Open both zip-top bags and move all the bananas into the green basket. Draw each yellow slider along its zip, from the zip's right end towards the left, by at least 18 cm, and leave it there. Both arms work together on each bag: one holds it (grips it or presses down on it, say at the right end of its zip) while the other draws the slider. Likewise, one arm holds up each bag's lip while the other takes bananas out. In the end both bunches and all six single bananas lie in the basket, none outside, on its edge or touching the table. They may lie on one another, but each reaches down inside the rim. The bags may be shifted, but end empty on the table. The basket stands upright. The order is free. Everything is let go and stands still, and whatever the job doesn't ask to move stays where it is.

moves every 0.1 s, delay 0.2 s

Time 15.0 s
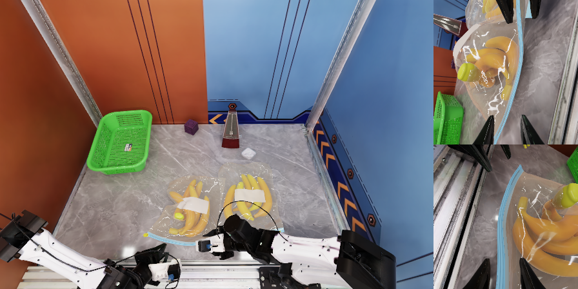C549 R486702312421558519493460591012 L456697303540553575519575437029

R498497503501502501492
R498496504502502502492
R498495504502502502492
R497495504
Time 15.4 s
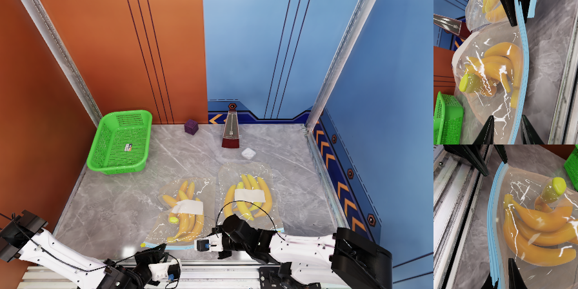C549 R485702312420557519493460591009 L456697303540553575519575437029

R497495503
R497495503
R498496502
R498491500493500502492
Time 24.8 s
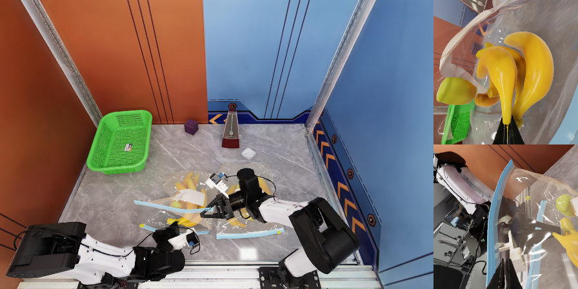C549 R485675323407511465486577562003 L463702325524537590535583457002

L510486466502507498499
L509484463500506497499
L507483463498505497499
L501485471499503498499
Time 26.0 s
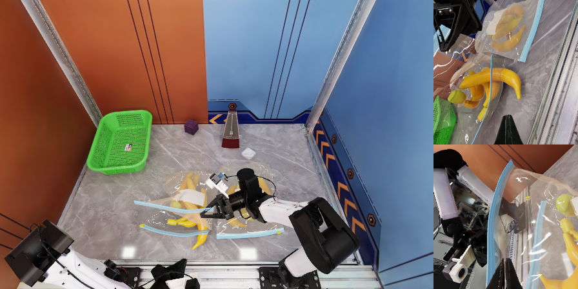C549 R485675323407511465486577562003 L475691291546544577535571439000

L492485486498499503500
L492487491500500505500
L495485489501501504500
L496486490501501504500
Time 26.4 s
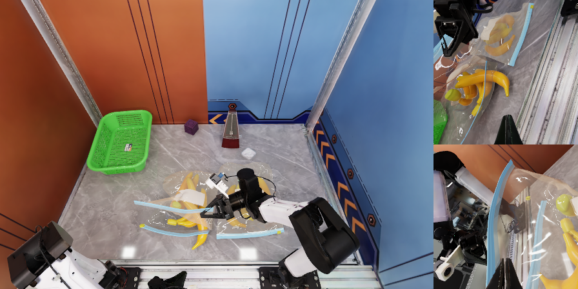C549 R485675323407511465486578562003 L476685282550548572537564432000

L496489493502501504500
L495491495503501504500
L495492496503501504500
L496492496503501504500
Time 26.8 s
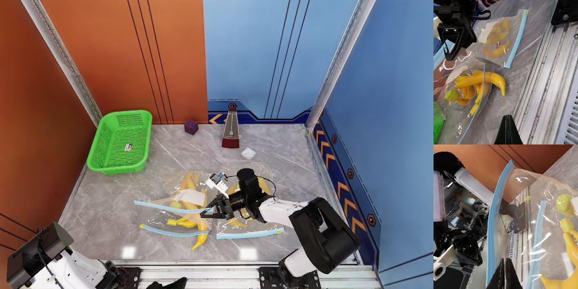C549 R485675323407511465486578562003 L477682279551550570537562430000

L497491496503501504500
L497491496503502504500
L496493498503501504500
L495495500504501504500
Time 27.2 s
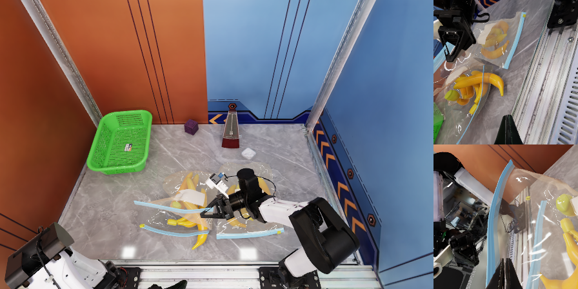C549 R485675323407511465486578561003 L477681277552551569536560429000

L495496501504501504500
L495496501504501504500
L495496501504501504500
L495496502504501504500
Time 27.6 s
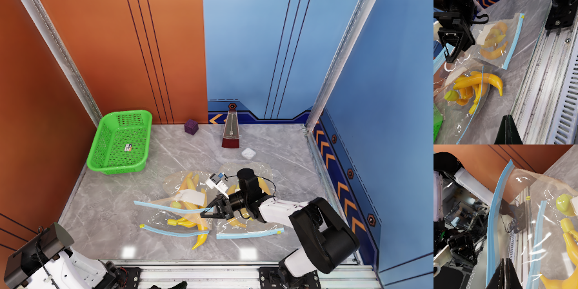C549 R485675323407511465486578561003 L477680276552551569536560428000

L495497502504500503500
L496498503504500503500
L498499502503500502500
L499499502
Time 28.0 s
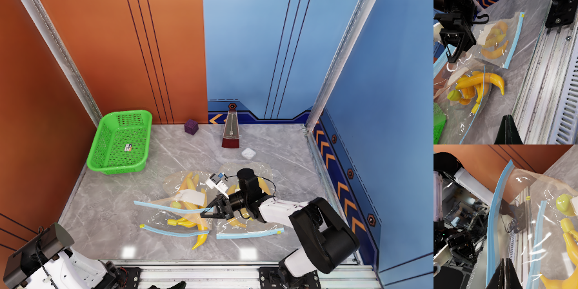C549 R485675323407511465486578561003 L476680276550551570534563430000

hold
hold
hold
hold
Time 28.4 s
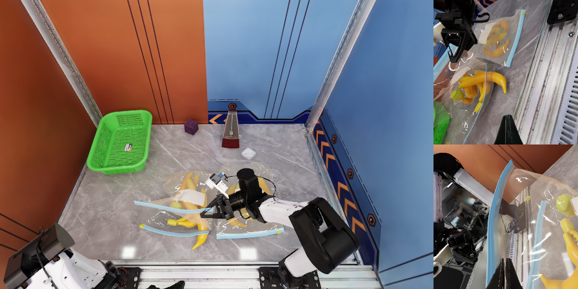C549 R485675323407511465486578561003 L476680277550551570533564431000

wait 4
L506504508503505505540
L511509516505510510540
L514513524508514515533
L515514528509516517509
L517516524509519518500
L517518522508521519500
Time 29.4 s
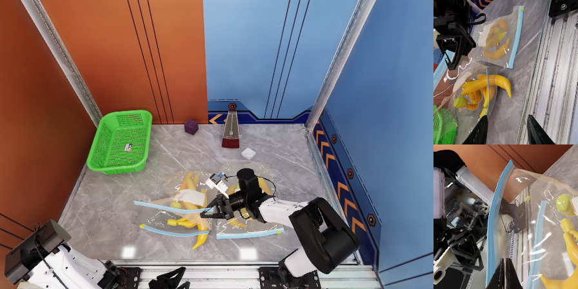C549 R485675323407511465486578561003 L478682284549551570520572434048

L516518520508523519500
L517516519507524517500
L516515519508526515500
L516515519508527514500
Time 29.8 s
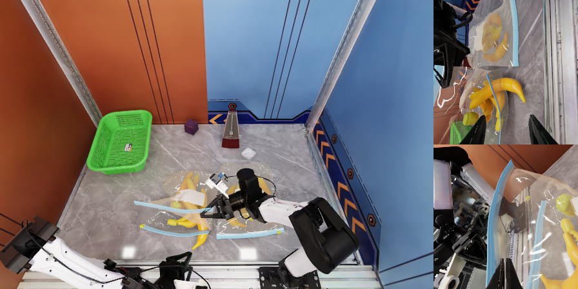C549 R485675323407511465486578561003 L479689296548555568491581442048

L515513518509528513500
L516510516509528511500
L515508514510529509500
L514507514510530507500
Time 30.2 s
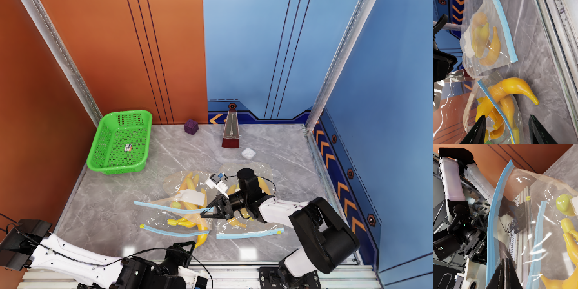C549 R485675323407511465486578561003 L479695304550557565468582452048

L511506513511530506500
L510504512512530504500
L513498503509525500500
L512496501508524499500
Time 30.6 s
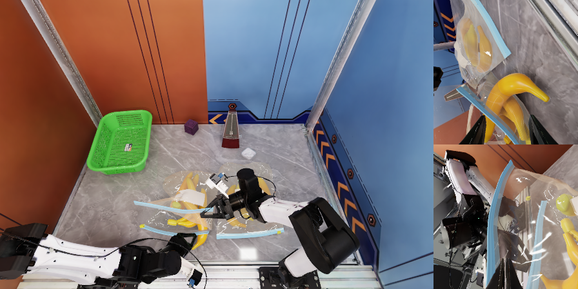C549 R485675323407511465486578561003 L477700312554559560448580469048

L512494501508523498500
L507497504508521498500
L508496499506518497500
L508495496506517496500
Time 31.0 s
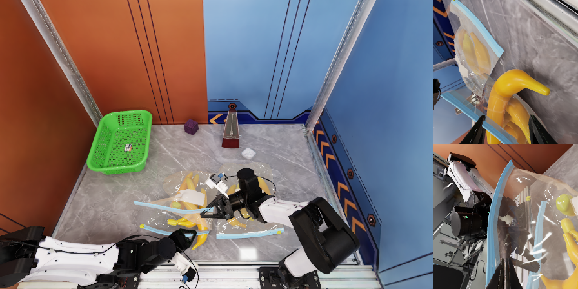C549 R485675323407511465486578561003 L476702316559558556440578483048

L508493496505515495500
L505494499505514496500
L505494499505514496500
L505495499505514496500
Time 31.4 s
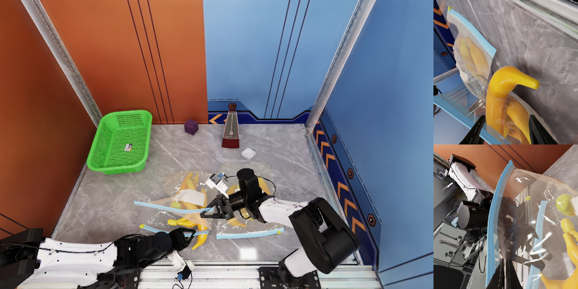C549 R485675323407511465486578561003 L475704318563557553436576494048

L504495497505514495500
L506494495504512495500
L508492494503510494500
L509490494502508493500
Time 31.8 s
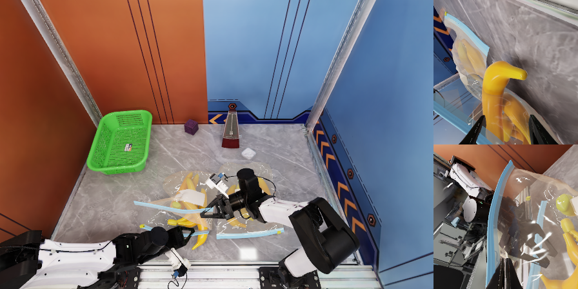C549 R485675323407511465486578561003 L473705319565557551433575501048

L508490494501507493500
L507492495500506493500
L506492495500505494500
L506493496500504495500
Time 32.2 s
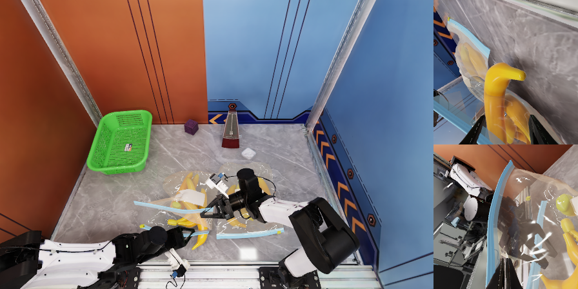C549 R485675323407511465486578561003 L474705319567556549435576503048

L505494497500503496500
L503496498500502497500
hold
hold
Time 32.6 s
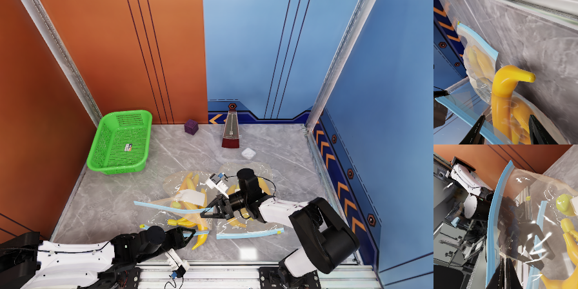C549 R485675323407511465486578561003 L476703318571553547438578505048

hold
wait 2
L508505506501498501500
L515509512502497500500
L521511516502496500500
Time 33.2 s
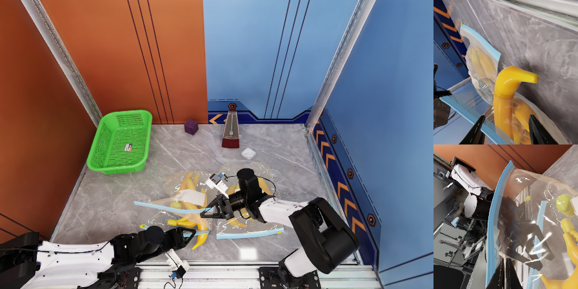C549 R485675323407511465486578561003 L476703318572552546439579506048

L525504518503497497500
L527494519504497494500
L524498518503498495500
L519499515503499497500
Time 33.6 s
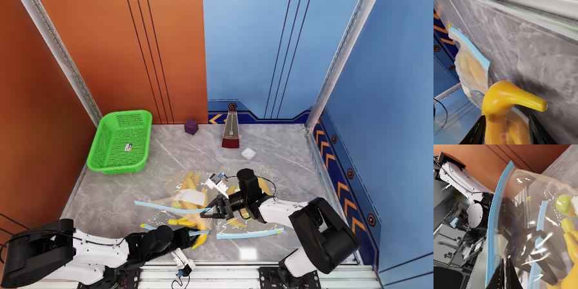C549 R485675323407511466487578561003 L481709321569555547436577504048

L515500512502499498500
R500498499 L510500506501499499460
L507500504501500500460
L504501502500500500464
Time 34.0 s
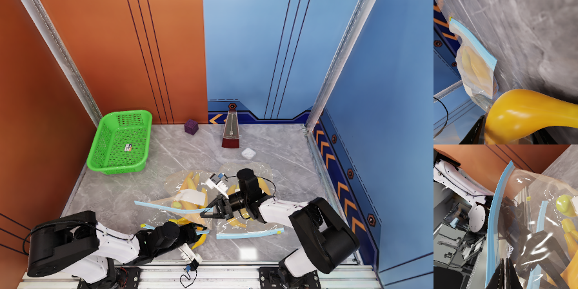C549 R484675323407511466487578561003 L485709325570552549439579505036

L504501502500500501466
L504501502500500500467
L504501502500500501467
L503500502
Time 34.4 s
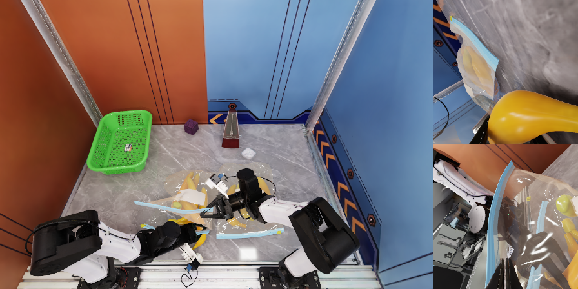C549 R484675323407511466487578561003 L486710325570552549438579505034

L502499501
hold
L499503500
L498499492498502499490
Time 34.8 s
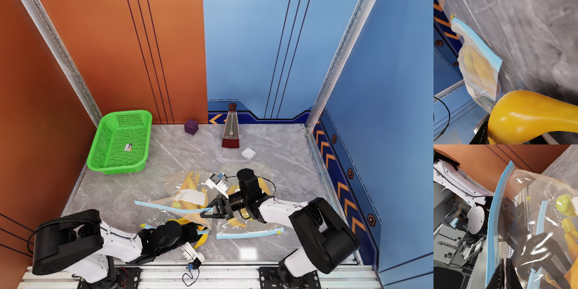C549 R484675323407511466487578561003 L487709325570551549439579506034

L498495485496503498490
L496492475493506497490
L494490468491507496490
L492496457489509498490
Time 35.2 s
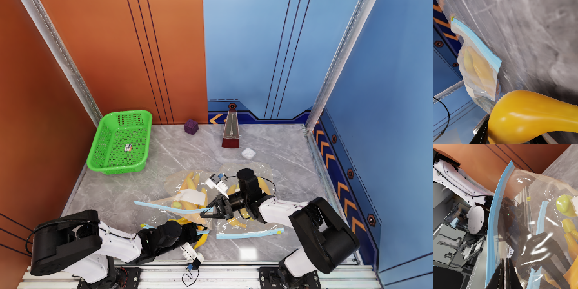C549 R484675323407511466487578561003 L486707323572551547440580505034

L490503452488509501490
L487511449489506505490
L484517451491503509490
L483519462494499510490
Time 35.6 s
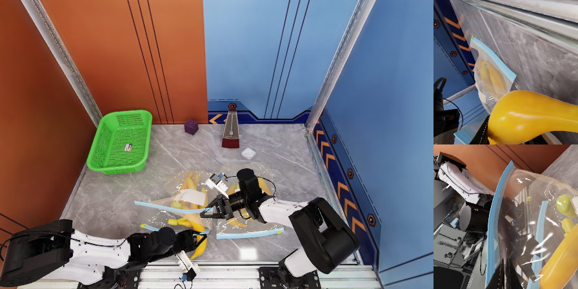C549 R485675323407511466487578561003 L486704308578553534442582505034

L480517470500492512490
L480513473505486513490
L483495477508481507490
L488478490509476500490
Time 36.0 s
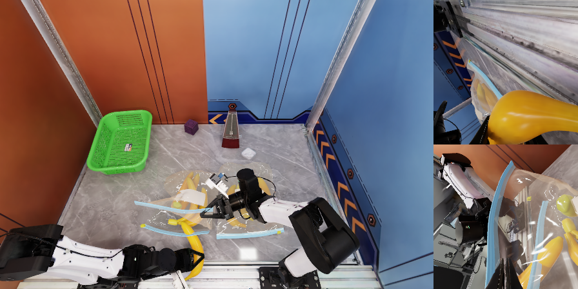C549 R485675323407511466487578561003 L483709293571563532433574506034

L487476503508475497490
L485479508507477497490
L485482509505480497490
L487483507504484497490
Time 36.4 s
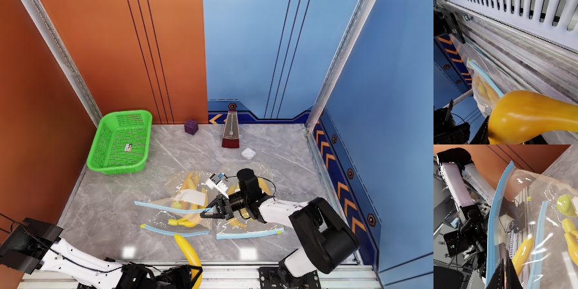C549 R485675323407511466487578561003 L482702288565560547433574499034

L489485505503487496490
L490487504503489497490
L492487503503491497490
L493487503503491497490
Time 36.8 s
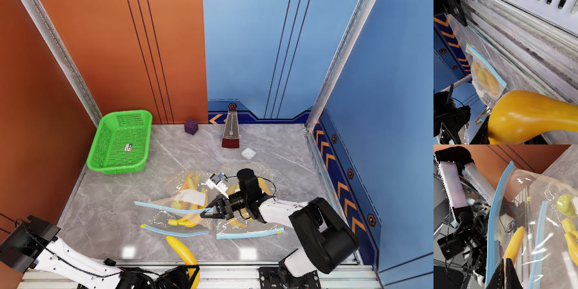C549 R485675323407511466487578561003 L480699288561558554435575494034

L494487502503492496490
L494489502503493497490
L495492503502494497490
L496493503502496498490
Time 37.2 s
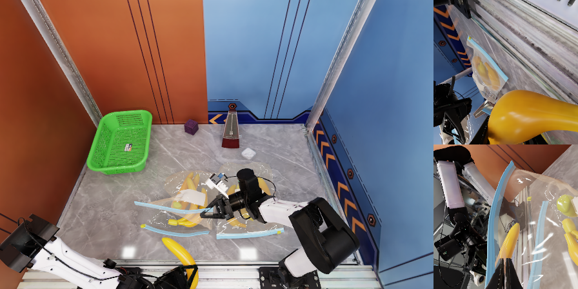C549 R485675323407511466487578561003 L480696288560556557436577491034

L496495503502497498490
L497495502503498498490
L498494502503498498490
L499494502502498498490
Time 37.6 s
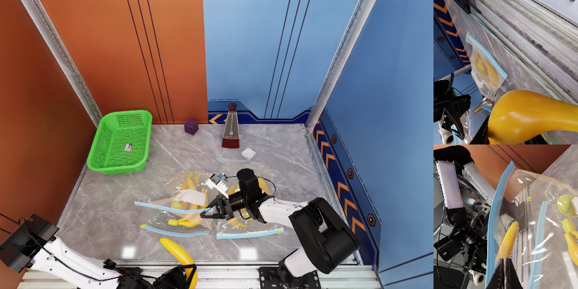C549 R485675323407511466487578561003 L479696288558556559437577490034

L499495502502498498490
L500496501
L500498500
hold
